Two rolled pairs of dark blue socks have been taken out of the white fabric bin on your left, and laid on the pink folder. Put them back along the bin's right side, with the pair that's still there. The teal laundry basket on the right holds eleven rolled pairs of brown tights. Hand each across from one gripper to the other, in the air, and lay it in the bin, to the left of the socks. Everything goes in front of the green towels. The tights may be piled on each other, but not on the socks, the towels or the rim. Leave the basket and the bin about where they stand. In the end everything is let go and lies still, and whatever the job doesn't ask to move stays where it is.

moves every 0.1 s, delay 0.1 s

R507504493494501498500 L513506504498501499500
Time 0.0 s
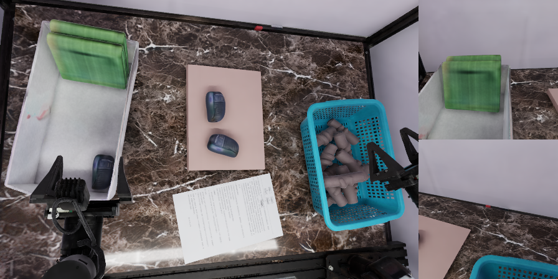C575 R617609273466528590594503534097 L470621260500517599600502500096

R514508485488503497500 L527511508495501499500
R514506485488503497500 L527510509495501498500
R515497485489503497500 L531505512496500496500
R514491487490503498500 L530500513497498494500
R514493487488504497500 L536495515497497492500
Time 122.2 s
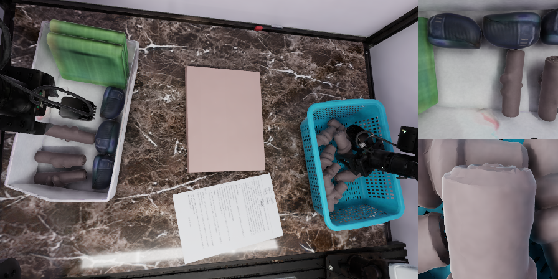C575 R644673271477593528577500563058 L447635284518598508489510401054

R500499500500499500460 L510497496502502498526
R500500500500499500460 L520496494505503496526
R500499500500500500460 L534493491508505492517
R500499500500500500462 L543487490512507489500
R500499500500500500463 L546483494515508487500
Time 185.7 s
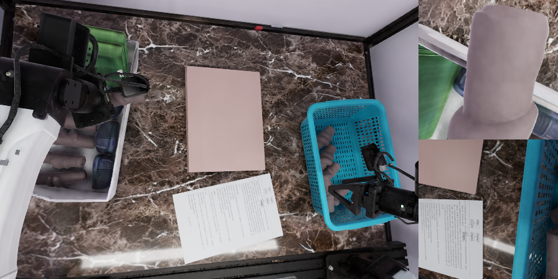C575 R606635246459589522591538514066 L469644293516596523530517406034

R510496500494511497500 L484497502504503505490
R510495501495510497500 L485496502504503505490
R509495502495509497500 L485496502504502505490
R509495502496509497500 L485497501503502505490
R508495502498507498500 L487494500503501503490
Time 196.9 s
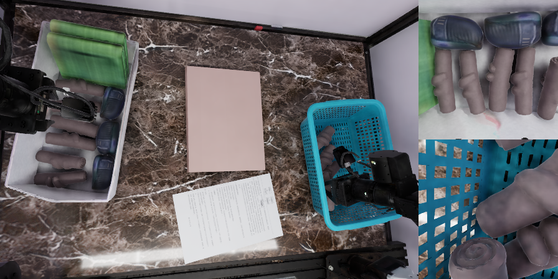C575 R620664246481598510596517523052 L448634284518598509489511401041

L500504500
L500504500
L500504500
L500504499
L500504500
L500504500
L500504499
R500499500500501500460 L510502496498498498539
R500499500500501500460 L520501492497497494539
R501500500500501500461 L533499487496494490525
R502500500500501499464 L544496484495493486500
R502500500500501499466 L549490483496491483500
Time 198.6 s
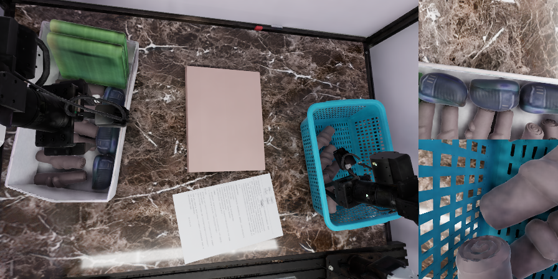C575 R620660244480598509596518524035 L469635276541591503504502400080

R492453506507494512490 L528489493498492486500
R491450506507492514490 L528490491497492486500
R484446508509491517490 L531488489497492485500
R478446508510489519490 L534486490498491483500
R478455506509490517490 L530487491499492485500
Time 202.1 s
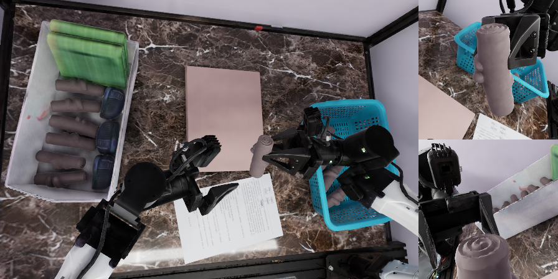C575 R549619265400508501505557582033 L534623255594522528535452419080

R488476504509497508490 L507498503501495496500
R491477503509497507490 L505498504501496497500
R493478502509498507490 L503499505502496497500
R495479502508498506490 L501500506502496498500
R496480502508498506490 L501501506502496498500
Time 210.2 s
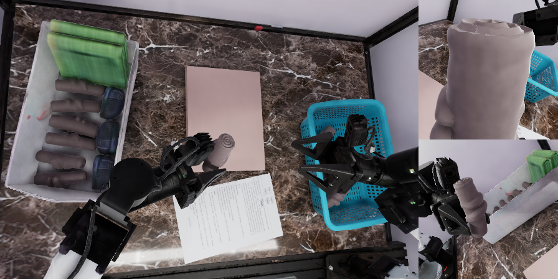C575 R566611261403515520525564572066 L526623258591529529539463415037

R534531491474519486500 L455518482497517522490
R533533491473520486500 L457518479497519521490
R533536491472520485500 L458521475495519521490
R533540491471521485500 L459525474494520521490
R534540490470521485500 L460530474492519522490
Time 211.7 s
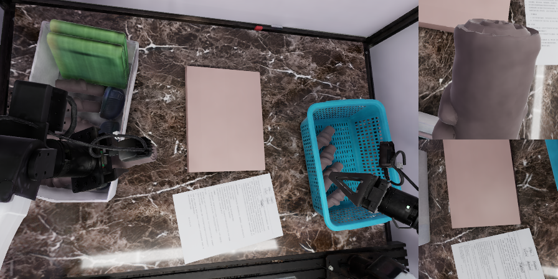C575 R599626251450575542577561483066 L479637259552585501516492402037

R530520481476521487500 L455521482490514521490
R530522480476521486500 L454522481490514521490
R531524479475521486500 L453522481490514521490
R533525478475521485500 L452522482490514521490
R534523478475520485500 L451522483490513520490
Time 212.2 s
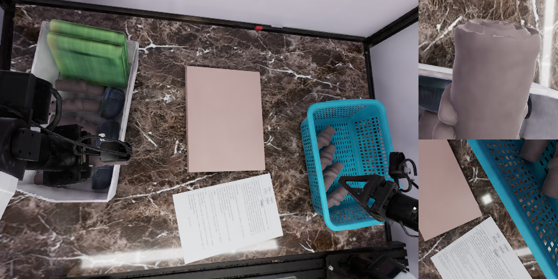C575 R608630245469589534577544454066 L463644260529596497505496400037

R535522478476520485500 L450523483490513520490
R528517482481516488500 L461518482489510515490
R530517482482516489500 L462521482489510514490
R529515482483515489500 L465524481489509512490
R529514483483515490500 L465525481489509511490
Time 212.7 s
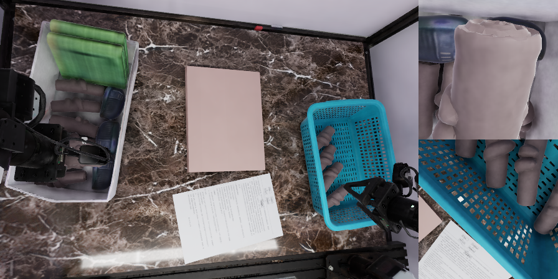C575 R617635240485597521572525435066 L448649261509600496496496400037

R522512486486511491500 L474522480489507508490
R521510487487510492500 L480521480489506505490
R519509488488509493500 L484520480489505503490
R520509489488509493500 L485521479489504502490
R518509489489508493500 L487520479488503501490
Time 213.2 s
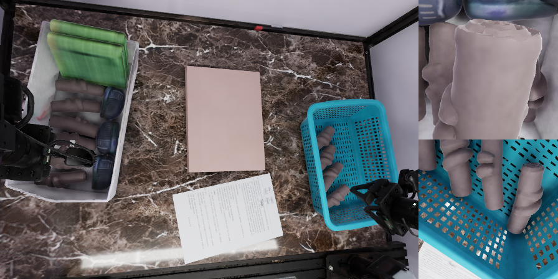C575 R624637238493599513566514426066 L439654261500600496492496400037

R516508489489507494500 L490519479488502501490
R515507489490506494500 L493518479488502500490
R515508489490506494500 L494517478488502500490
R514508490490506494500 L494517477488502499490
R513508489490506494500 L494517477488502499490
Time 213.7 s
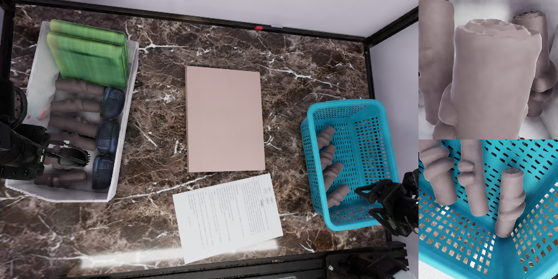C575 R627638236497599510563510423066 L435657262497600496491496401037

R512508490490505495500 L496516476488502499490
R509507491491504496500 L498514477488502499490
R508507491492503496500 L501512477488502499490
R507507492492503496500 L501510477488501498490
R506507492492502496500 L502510476487501498490
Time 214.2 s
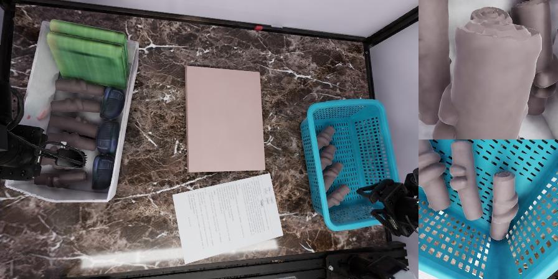C575 R629638236498600508561508421066 L434658262496600496490496401037

R506507491492502496500 L502510476487501498490
R505505493493502497500 L502510477488501498490
R504502495496502498500 L502506479490500498490
R503500497 L502501484493500499490
L502498491496500499490
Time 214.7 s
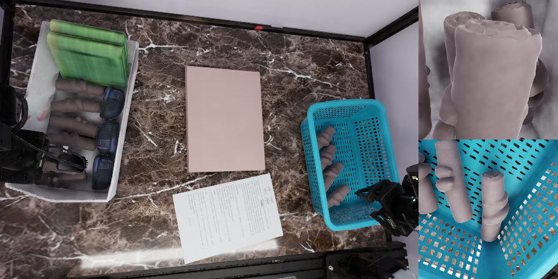C575 R630640234501600502560501420066 L434661257498599488489488401037

L501498495
L501498498
hold
L501499502
L500499503
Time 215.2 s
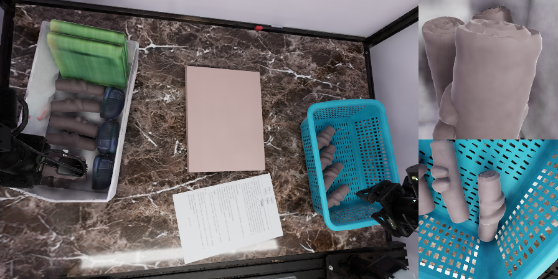C575 R630640234502600502559500420066 L434661255498599485489485402036

L500499503
L500499503
L500499503
L500499502
L500499502
L500499502
R501507501499500501484 L500499502501500500514
R503514502499500502484 L500499502501500500511
R505523503497501504489 L500499502501500500511
R505532502495500505500 L500499502
R504539501493499508500 L503487509502500499500
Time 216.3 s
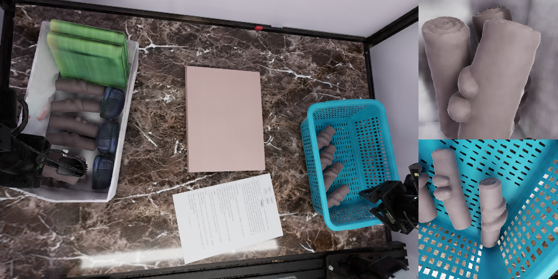C575 R633643236501600501556501417051 L434661255498599485489485402047

R502543502493498510500 L507475515503500499500
R500542502494498511500 L512465524505500496500
R498539502495497511500 L517466526505500494500
R496534502496497510500 L520472522503500492500
R495533501496497509500 L524478521502500490500
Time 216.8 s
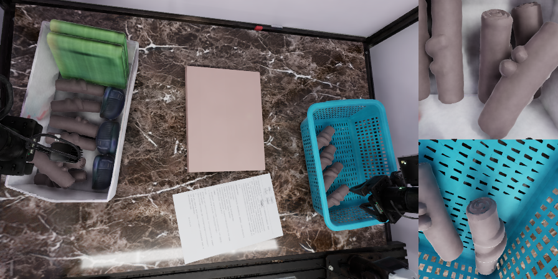C575 R636656237493600494554499416051 L435648266500600497488497401047

R495533500496497509500 L526479523503499489500
R495532498496498508500 L525481524503499489500
R495525497497498507500 L521487517502499491500
R495522496498497506500 L520491514500499492500
R494519495499497505500 L518493511499498493500
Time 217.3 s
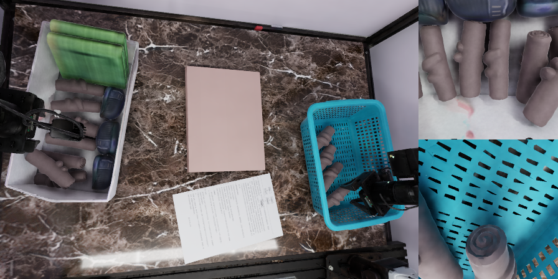C575 R637664239488599492553499415051 L441640276510599505487506401047

R495520494498497504500 L517493513500498494500
R495519493497498504500 L516494512500499495500
R495517493497498504500 L515496508499499495500
R495516492497498504500 L513497507499499496500
R495514491498498503500 L513499506499499496500
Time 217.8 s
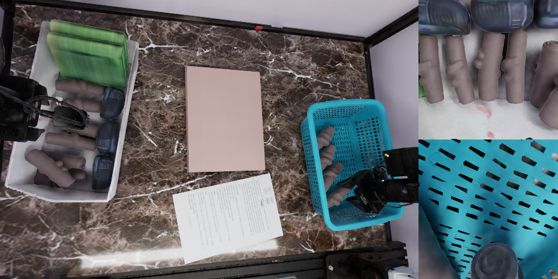C575 R637668240487599492554500416051 L444636281513599508488510401047

R495514490497498503500 L512499506499499496500
R495514490497498503500 L512498507499499496500
R495513490497498503500 L512499507499498496500
R495512490497498503500 L511501504498498497500
R495510490497498503500 L510503501498499497500
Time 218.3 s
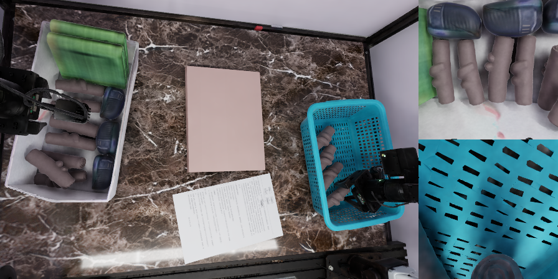C575 R637670240487599493554501416051 L445635283515598510488512401047

R495509490497498503500 L509503500498499498500
R495509490497498503500 L508503501498499498500
R495509489496498503500 L507503501498499498500
R496507491497499503500 L507503501498499498500
R497504494498499502500 L507503500
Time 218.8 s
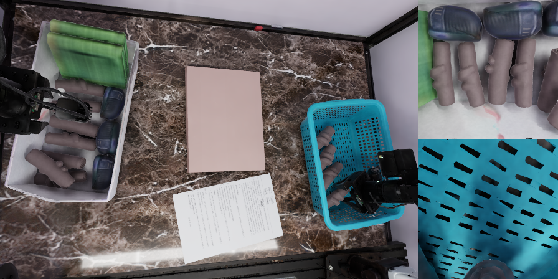C575 R636672238486599490555500416050 L446635283516598509488511401047

R498501497 L505502500
L502501500
hold
hold
hold
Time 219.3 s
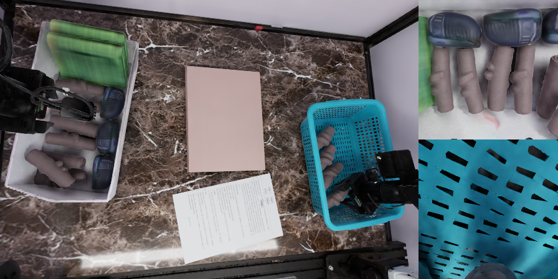C575 R636672238485598490555500417050 L447635283517598508489510401047

R500499500500500500460 L508499497500499498533
R500499501500500500460 L517498494499497495533
R500499500500500500460 L528496490498495491522
R500499500500500500460 L537495486497494488500
R500499500500500500460 L541491484497493486500
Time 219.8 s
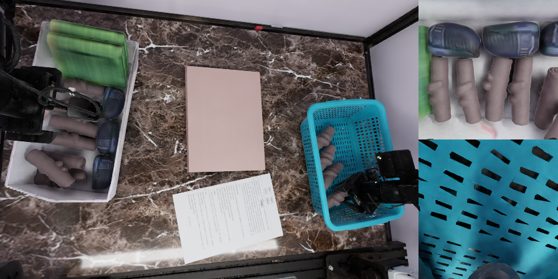C575 R635672238484598491555501417044 L453637282523597504493506400080

R500499500500500500460 L541485484499492485500
R500484500501498500490 L539481486501491484500
R500470501503497500490 L538481487501490483500
R500468501503497500490 L528484492502492487500
R498458504506494501490 L525486495502493488500
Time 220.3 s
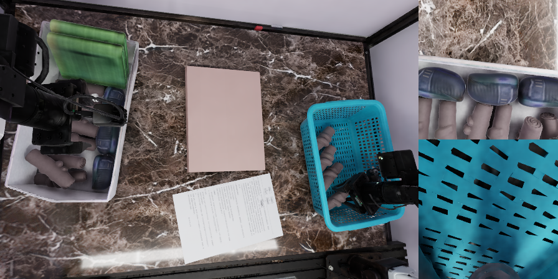C575 R636668238484598491556502417044 L467635276538592501503500400080

R496455505508491501490 L522488496502494489500
R494450505509488502490 L524488494502494488500
R495461504508490502490 L519487495503496491500
R490461504509488502490 L520485495504496490500
R486461504509486502490 L522485495504495489500
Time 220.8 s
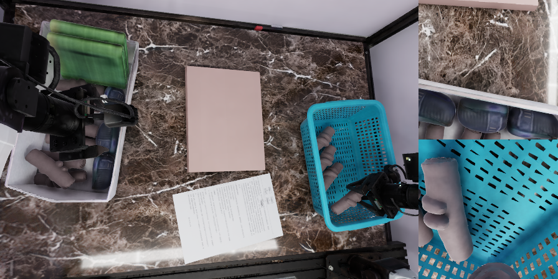C575 R635655240483599499564510424044 L473635275547588501510496401080

R483458507511486503490 L522487494503495489500
R478454511514484504490 L525486494502494487500
R474455511515483504490 L527484494503494486500
R476463509513485504490 L524486495503494487500
R472465512514484504490 L526485494503494486500
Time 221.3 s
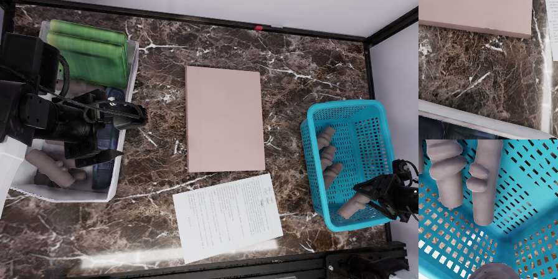C575 R627641241480598507577520439044 L481634271557582502516491402080

R469466513515484504490 L527483496503493485500
R472470513514486504490 L523485497503494487500
R467470516516485505490 L525484496503494486500
R465470519518485506490 L527484496503493485500
R469473519517487505490 L523485496503495487500
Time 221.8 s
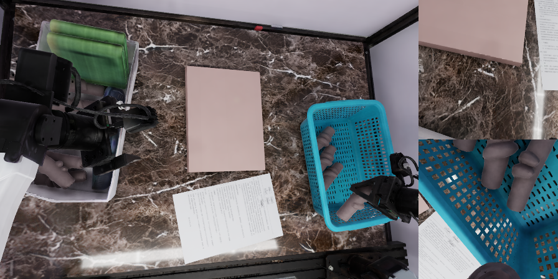C575 R618635242475596513585528456044 L489633269566575504523485404080

R463472523519485506490 L525483496504494486500
R461473525520485507490 L527482498504493484500
R466475523518487506490 L521485497504495487500
R461476526519486507490 L524482497504494485500
R458477528520484507490 L526480499504494484500
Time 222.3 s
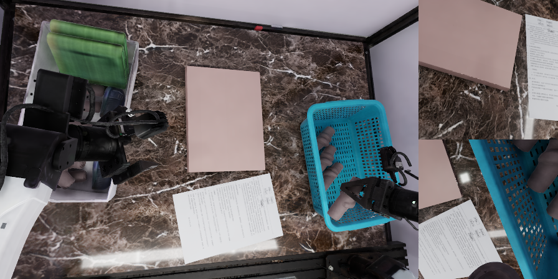C575 R607630245468592521590537476044 L496632267574566508528479406080

R463480525518487506490 L522484498504495486500
R458478526520485507490 L525481497504495485500
R455476528522484508490 L527480498505494484500
R461478526519487507490 L522482498505495486500
R457478528520486508490 L525480497505494485500
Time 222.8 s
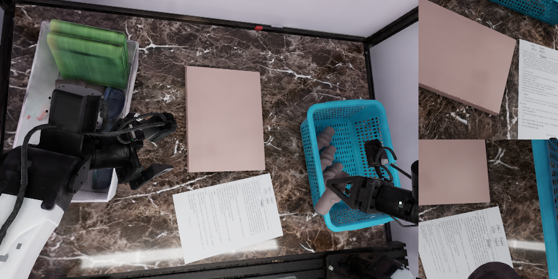C575 R595629248460588526591542499044 L505632263581557511533471410080

R454476529522485508490 L526477499505493484500
R459475526520487508490 L521480499505494486500
R453474527521485509490 L524478498505494485500
R450473528522484510490 L526476500506493484500
R455473526520486509490 L522479499506494485500
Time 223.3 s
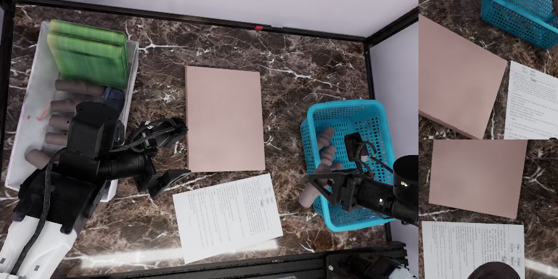C575 R584628253453583530588544519044 L513631262587547516536464414080

R450472525521485510490 L525477498506494485500
R447470526521484510490 L525474501507492484500
R450469525521485511490 L522476500507492486500
R446468525521484511490 L523476500507491486500
R446466524520484511490 L523474502508490486500
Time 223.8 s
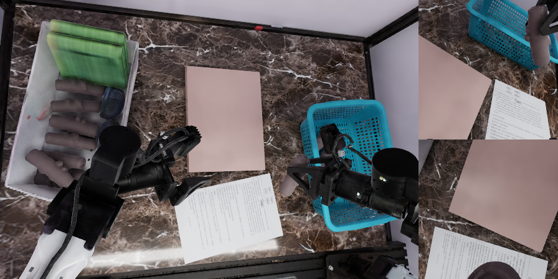C575 R570628258444577532581543539044 L523630258591537518534455417080

R444463524520484511490 L523474502508490486500
R447461522519486511490 L521474502508490487500
R455463518517488511490 L516474505508490488500
R462464515515491510490 L512476506508491489500
R467465514513492510490 L509479506508492490500
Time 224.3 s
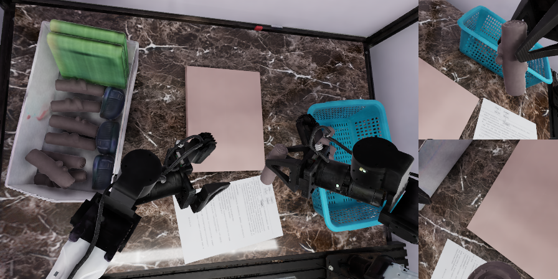C575 R556624262437571532573540556044 L531627256593528523535451420080

R470467513512493509490 L507483505507492492500
R473469511511494509490 L506485505507493493500
R475471510510495508490 L505488505507494494500
R476471509510495508490 L504489505507494494500
R476471509510495508490 L503491505506494495500
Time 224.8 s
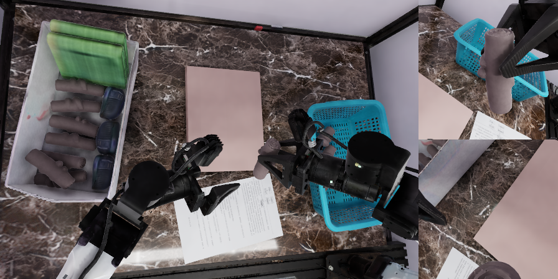C575 R551621264434568532569539561044 L535624255594523526535450420080

R477472509509495508490 L503492504506494495500
R479473508508496508490 L502492505506495496500
R482474507508497508490 L500493505506495496500
R484476505507497508490 L499493506506495496500
R485476505507497507490 L498493506506496496500
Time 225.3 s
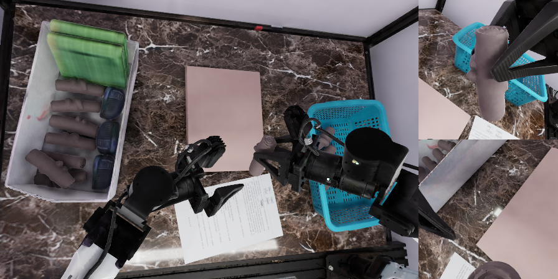C575 R549620265433567532568538563044 L536624255594522528535449421080

R486476505507498508490 L498493505506496497500
R486476505507498507490 L498494505506496497500
R487479505506498507490 L498493504506497497500
R490483504505498506490 L499492503505498497500
R494490504503499504490 L500491502505499498500
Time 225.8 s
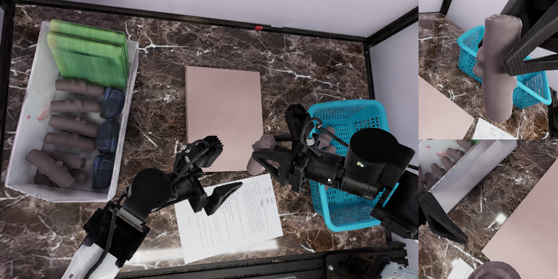C575 R546615266429562533564539566044 L535624256593520531537451421080

R498498502 L501492501503499498500
L500495500
R501502501 L500497499
R501502500
R501502500
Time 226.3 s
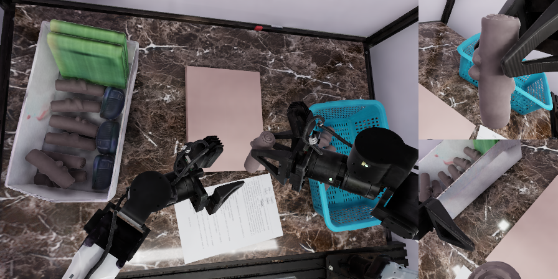C575 R545614267427560534563539567044 L536623256593517532537452420080

R501502500
R502501500
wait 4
L507499501
L515501503501501501500
L524502506
L528502510
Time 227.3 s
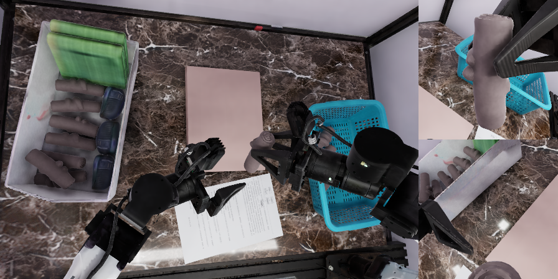C575 R545614267427560534563539567044 L538622255593517531536453419080

L526503514
L522502514
L519501513
L517499512502498501500
L516500511
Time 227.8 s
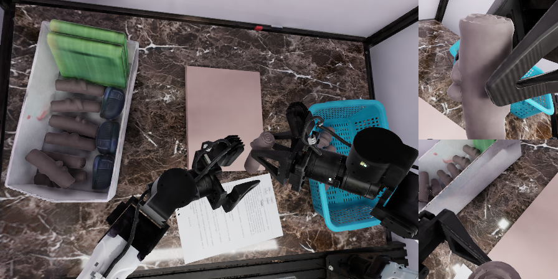C575 R545614266428560533563539567044 L545624257593518531536453419080

L515500510
L514502510
L514504510
L513504510
L510503509
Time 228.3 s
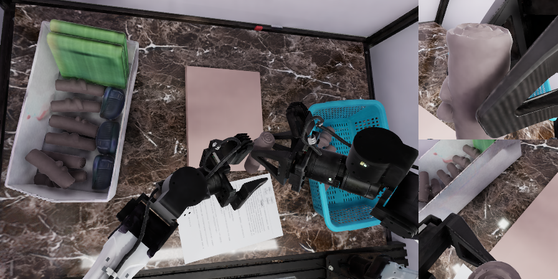C575 R545614266428560533563539567044 L549624258593518532537454419080

L508502508
L506501507
L506501507
L506501507
L506501507
L505502506
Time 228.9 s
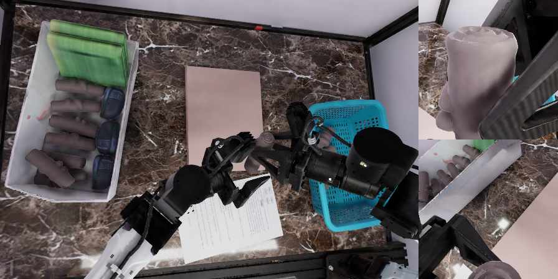C575 R545614266428560533563539567044 L550623260593518532537454419080

L503503503
L501503501
hold
hold
L500500500500500500460
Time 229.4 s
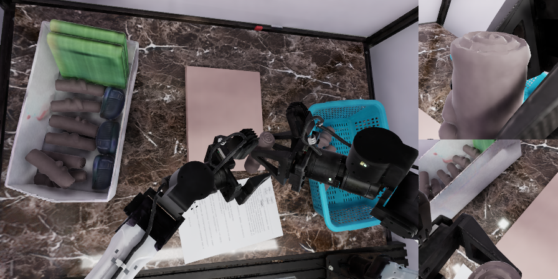C575 R545614266428560533563539567044 L551624260593519532537455419080

L500500500500500500460
L500500500500500500460
L500500500500500500460
L499500500500500500463
L499500499500500500465
